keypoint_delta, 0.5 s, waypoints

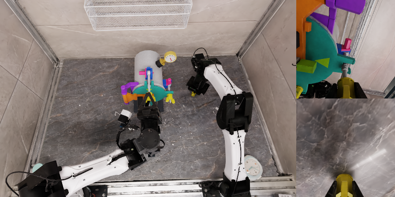R 256 817 452, -1 100 -2, 83 0 -56, 21. L 7 546 282, -2 -2 100, -26 -96 -2, 21. Camera 838, 0 89 45, 100 0 0

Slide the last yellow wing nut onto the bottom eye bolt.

R500500500509500494491500506 L501501510505511500499490499
